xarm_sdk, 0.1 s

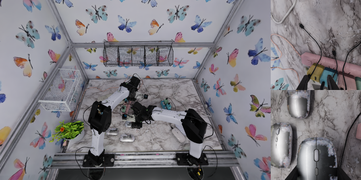R 222 86 72, 1 48 -87, 100 -5 -1, 54. L 427 70 131, 39 -15 -91, -88 21 -41, 30. Camera -107 69 884, 63 -1 -78, -1 -100 0
right.set_servo_cartesian([222.4, 86.4, 72.4, -179.3, -29.0, 86.9])
right.set_gripper_position(493)
left.set_servo_cartesian([427.1, 70.4, 130.8, -155.5, -3.0, -105.0])
left.set_gripper_position(269)

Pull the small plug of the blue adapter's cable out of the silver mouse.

right.set_servo_cartesian([231.3, 113.0, 60.9, -179.5, -28.3, 85.6])
right.set_gripper_position(401)
left.set_servo_cartesian([417.2, 101.0, 162.8, -153.6, -9.7, -110.3])
